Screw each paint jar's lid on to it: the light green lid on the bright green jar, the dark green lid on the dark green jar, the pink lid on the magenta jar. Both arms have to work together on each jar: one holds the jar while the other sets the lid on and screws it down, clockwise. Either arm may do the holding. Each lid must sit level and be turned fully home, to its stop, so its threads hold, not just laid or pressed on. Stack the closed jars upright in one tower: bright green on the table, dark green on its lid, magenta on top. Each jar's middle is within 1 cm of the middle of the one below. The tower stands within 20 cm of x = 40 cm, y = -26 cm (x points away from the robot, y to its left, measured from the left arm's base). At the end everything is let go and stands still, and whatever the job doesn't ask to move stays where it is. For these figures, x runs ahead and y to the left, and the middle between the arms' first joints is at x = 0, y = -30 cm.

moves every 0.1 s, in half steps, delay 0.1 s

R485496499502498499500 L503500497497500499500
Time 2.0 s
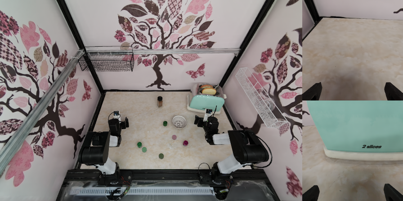C550 R591703380507541591599506490091 L431704379491541591600501510091

R471494498504496499500 L506500493496500500500
R439484498509492496495 L515500483489498498500
R415476497514490497495 L524494478486498497500
R385464496522488496491 L529492469479496495494
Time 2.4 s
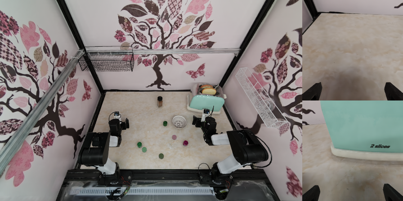C550 R584702379503540592600505495088 L433705377491546589600501509091

R371456494526488494493 L529496465473494496494
R364454486528490495491 L529504459466492496493
R368448480530492495494 L529510452462492496500
R370438475533494496491 L528516446459490494495
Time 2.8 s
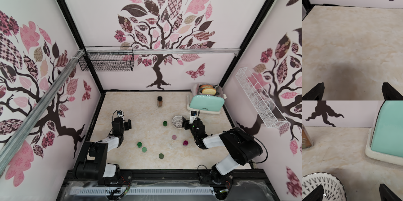C550 R559699376491532594600500510077 L439703373493555583600500508082

R371430473535496497494 L529518442457490495500
R374428463535494497492 L532516438455488496494
R375432454533494498495 L532514434454488497500
R381434443533494496500 L536512428449488496493
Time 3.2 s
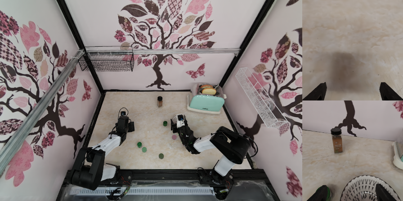C550 R534693369480519596598495521067 L446705366495570571600499509076

R382436434533492496500 L537510423447488497495
R397440435531494497500 L542512415443486496493
R410444439529494497500 L543516406438486496495
R436452456523498498500 L549524395429486495500
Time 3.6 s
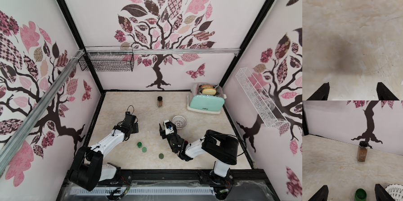C550 R513686356470506595594488531066 L456704358497585553599497511067

R456460470519500499500 L556524384423486496500
R478472487513504499500 L558520383423486496500
R490482495509504501500 L554516385425486495500
R496488500504504500500 L534512401438486496500
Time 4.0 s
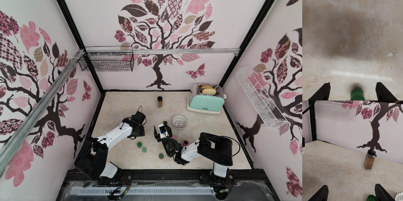C550 R506682351467499594593484532066 L469707344500598520599497515065

R496488501 L522508419450488498500
R496490501 L507502441466490500500
R494490500 L501498459477494502500
R494490500 L495498472486496503500
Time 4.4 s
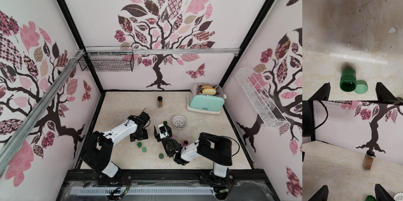C550 R506681351468498595593483531066 L472708337502600504598498519065

R494492500 L494498479489498504500
R497496499 L493498483491498505500
L494498485491498505500
L495498487493500505500
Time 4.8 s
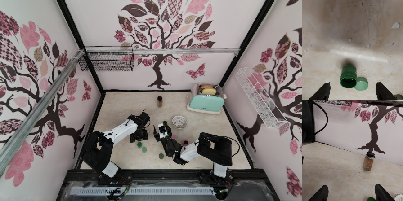C550 R505680351468497595594484531066 L472708335501600501598498520065

L496500491
L498500494
hold
hold
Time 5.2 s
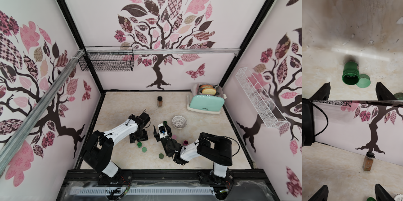C550 R505680351469497595594484531066 L472708334500600498598501520065

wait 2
L499506498
L500512494
L499524487
L499536481
L497540482
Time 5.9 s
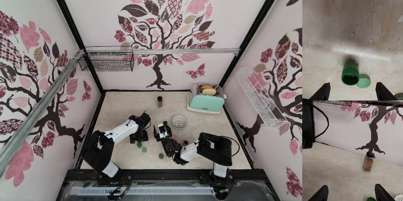C550 R505680351468497595594484531066 L472709332499600498598501520065

L498540490
L499532498505498496500
L500526500505498496500
L501518502
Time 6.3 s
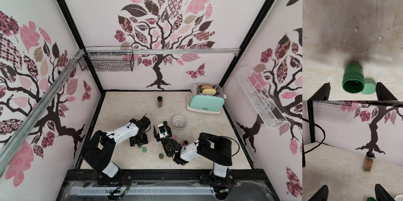C550 R505680351468497595594484531066 L471714330499600497598502520065

L501512502
L500510500
L497510497
L497510497
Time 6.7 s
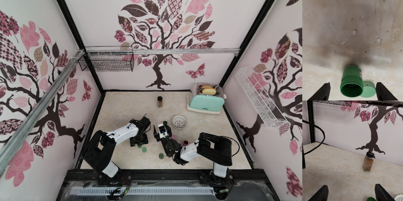C550 R505680351468497595594484531066 L472715331500600499598501520065

L496510495
L499506496
L500502500
hold
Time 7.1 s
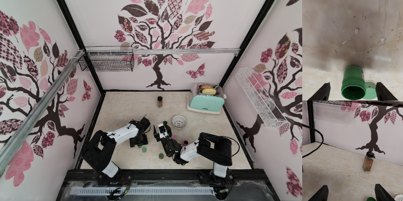C550 R505680351468497595594484531066 L471716330500600498598501520065

hold
hold
hold
hold
L500500500500500500460
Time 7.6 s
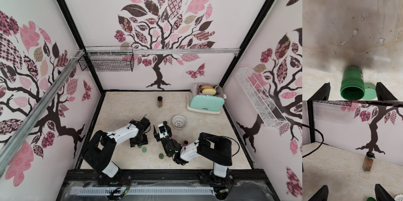C550 R505680351468497595594484531066 L471716330500600498598500520065

L500498500500500500460
L500498500500500500476
L499500498500500500492
R503500501 L499492498500500500493
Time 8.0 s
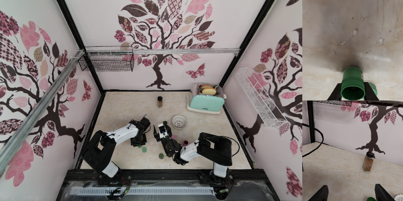C550 R505680351468497595594484531066 L471716330500600499598500520029

R507502502500498500500 L500486500500500500493
R513502499500494500500 L498466507499496498490
R516502496500490500500 L498446516497492497490
R503502480501484502500 L498416539494484490490
R488492468502482506500 L493398559491474482490
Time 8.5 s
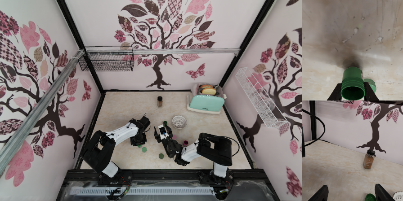C550 R506683350466499594592481533066 L471713331501600497597500522029

R457494456504480509500 L490396568485468478490
R430500446504480509500 L490406564476466477490
R402520452502482506500 L498432544473474480490
R387532469501486504500 L504448526474480482490
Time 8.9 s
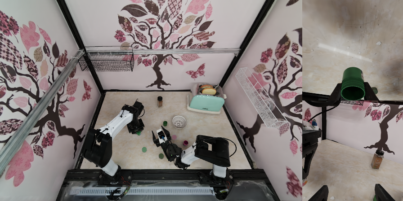C550 R499685343457498590589482543066 L470696347514599498590488541029

R394534487500490506500 L507468502478488487490
R404534496500494504500 L506480493482492492490
R430524502 L503492490488496496490
R447514501501498504500 L502496493490498497490
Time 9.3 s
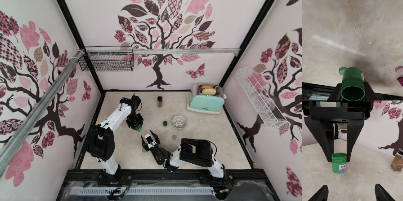C550 R482692340450498587586483549066 L471691349520598492587486548029

R473508502 L501496497495498498490
R488504502
R496500501
R496498501
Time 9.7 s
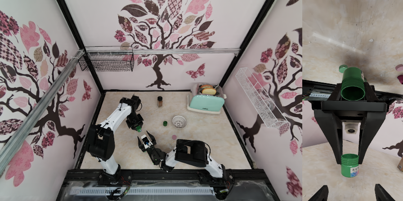C550 R477694340450497586585484549066 L471691348521597490586487549029

R496498501
R496496501
hold
hold
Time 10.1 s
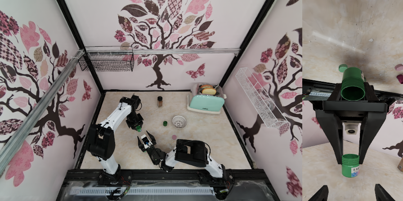C550 R477694340450497586586484549066 L471691348521597489586487549029

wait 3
R498502505
R494500511
R485498523
R479498534
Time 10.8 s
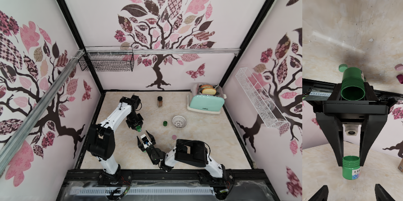C550 R476693340450496586586485549066 L471691348521597489586487549029

R477504541
R479510547
R484514536498496494500
R487514527498496494500
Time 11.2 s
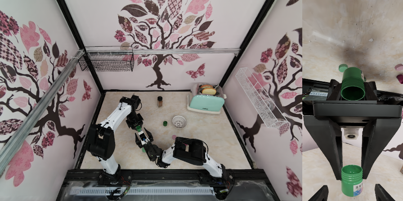C550 R473692346451495587587485547066 L471691348521597489586487549029

R491510514499494496500
R492508507
R496506506
R498504505
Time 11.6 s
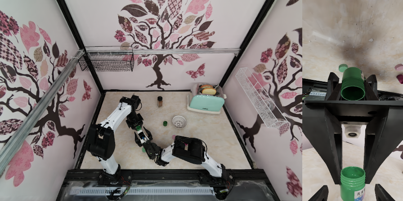C550 R471693348450497587586484549066 L471691348521597489586487549029

R498502507
R500502506
R500502506
hold
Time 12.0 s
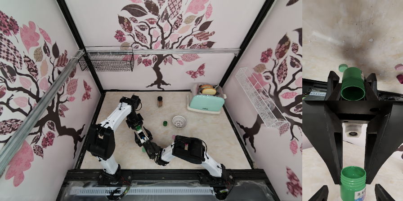C550 R471694348450497586585483549066 L471691348521597489586487549029

hold
hold
hold
hold
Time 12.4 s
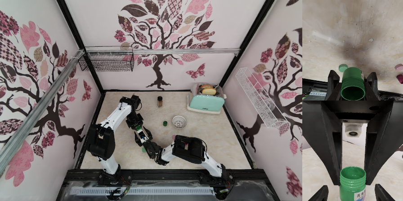C550 R471694348449497586585484550066 L471691348521597489586487549029

R500500500500502500460
R500500500500502500460
R500500500500502500472
R500500500500500500487
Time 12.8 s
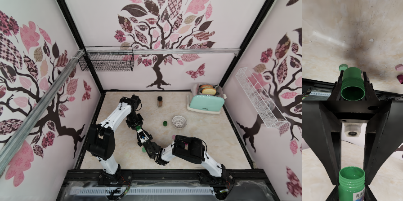C550 R471694349449497586585484550032 L471691348521597489586487549029

R500500500500500500487
R500500500500500500487
L501500502500500500536
L501500502500500500536
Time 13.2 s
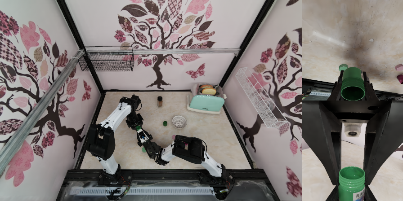C550 R471694349449497586585484550032 L471691348521597489586487549035

L501500502500500500522
hold
R500496500 L498496501
R500496500 L498490501
R502496499 L494478500
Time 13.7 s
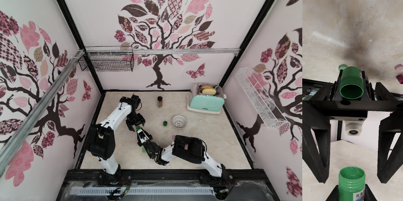C550 R471694349449498586585483550032 L471690349521597490586487549064

R503496501 L490468497
R512500508501504502490 L487460494
R521504515501508502490 L485458489494500502500
R541508529501512502490 L488468479493498505500
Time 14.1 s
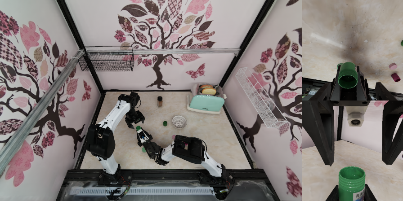C550 R471694349449498586585484550032 L471685351522597493585484550064

R561512541500518500490 L491480471491496505500
R585510548500522500490 L494496462493490509500
R596502548500524500490 L499504458495486510500
R605476545501524502490 L503514452498480511500
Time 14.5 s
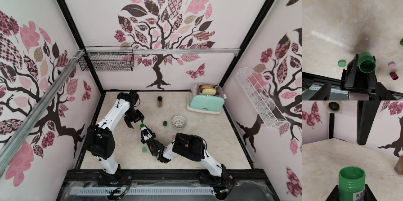C550 R480697355456499590589482543032 L470682350521597490583487554064

R611444543503524507490 L506520450502478512500
R614408546506526510490 L510538449506472515500
R616388549508526514490 L515554449508468516500
R602398548507524512490 L524582439510460520500
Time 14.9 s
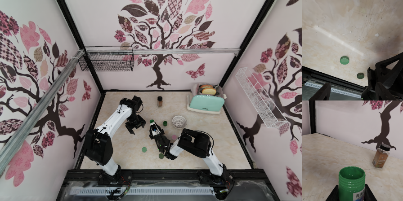C550 R497694363468500595593481531032 L472688341517598489578494562064

R589420541504520505490 L529600437513452523500
R559454524500514500490 L533604440515448522500
R539476511499508496490 L532596451517444521500
R520490501496504495490 L524570473518450514500
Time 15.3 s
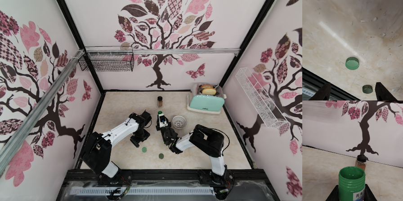C550 R509682371479496598597485520032 L477704326505599490567504574064

R516492496 L518550486519458510500
R510488494 L506528500516470507500
R512484493 L497514503511480506500
R512484493 L490508502507488506500
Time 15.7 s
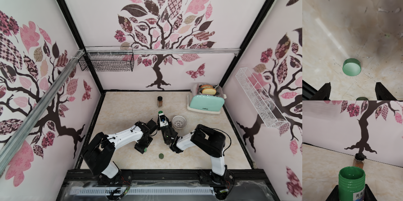C550 R510683371480498598597483520032 L481711323503600497553501585064

R513482495 L489508498503494507500
R509484496 L487508494503498507500
R506490498 L486508492501500508500
L486508492500502506500
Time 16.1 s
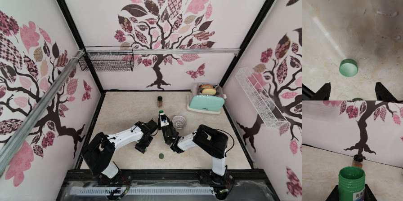C550 R511680371480497598597484519032 L481712324502600499550500587064

R502504499 L490504495
L493500498
L497498499
hold
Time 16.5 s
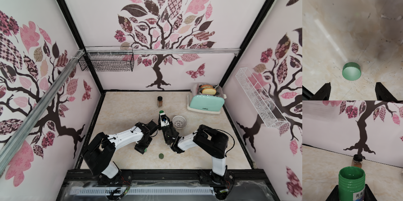C550 R511681371480498598597484519032 L480713323500600499550501587064

hold
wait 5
L501504497
L501512497
L505524496
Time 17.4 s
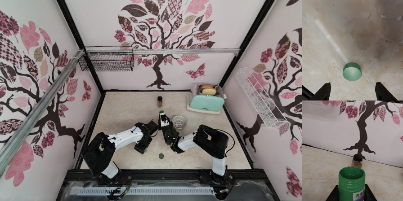C550 R511681371481498598597484519032 L479713323499600499550502587064

L510536498
L513540501
L512544504
L511536506
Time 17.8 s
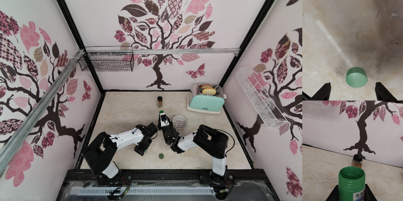C550 R511681371481498598597484519032 L479717321498600498551503586064

L512530508
L512520508503496497500
L509514507
L508510505
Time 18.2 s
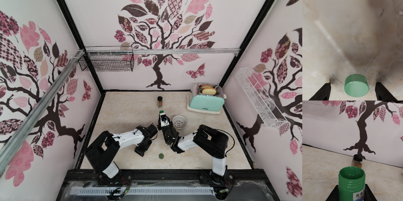C550 R511681371481498598597484519032 L479720321499600498551502586064

L508510503
L506510504
L506510504
L505508502
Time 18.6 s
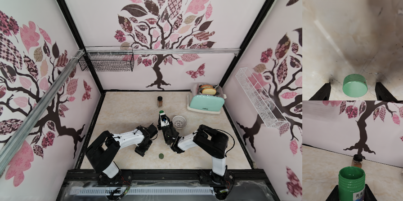C550 R511681371481498598597484519032 L480721322499600499551501586064

L503504501
hold
hold
hold
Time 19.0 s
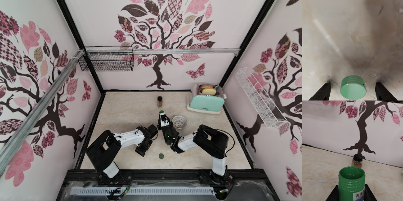C550 R511681371481498598597484519032 L480721322500600499550501587064

L500500500500500500460
L500500500500500500460
L500500500500500500473
L500500500500500500485
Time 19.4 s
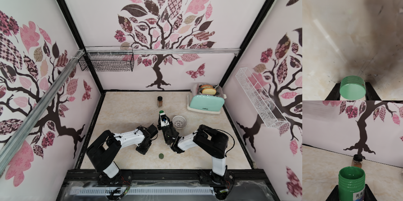C550 R511681371481498598597484519032 L480721322500600499550501587034

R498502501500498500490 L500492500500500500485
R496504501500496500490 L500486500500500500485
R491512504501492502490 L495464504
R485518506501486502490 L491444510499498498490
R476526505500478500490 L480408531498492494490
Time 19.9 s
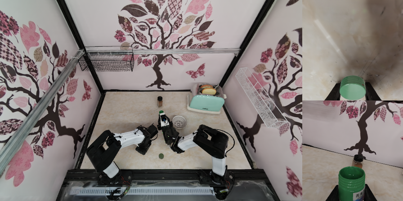C550 R511680371479497598597484520032 L480720322499600498550502587034

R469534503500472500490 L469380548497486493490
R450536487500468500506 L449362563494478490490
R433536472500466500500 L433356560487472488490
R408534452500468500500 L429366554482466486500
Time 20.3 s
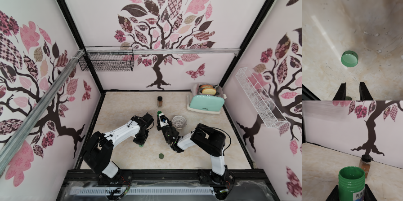C550 R507684371469498595594484530032 L476704333504600500538498592019

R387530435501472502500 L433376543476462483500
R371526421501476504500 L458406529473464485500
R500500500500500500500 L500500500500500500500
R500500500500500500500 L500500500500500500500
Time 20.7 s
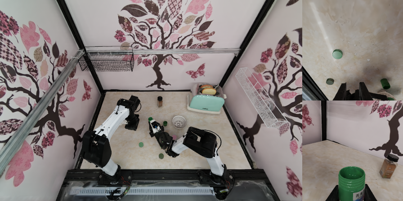C550 R490689361454499589587484546032 L466686346511599499517499599018

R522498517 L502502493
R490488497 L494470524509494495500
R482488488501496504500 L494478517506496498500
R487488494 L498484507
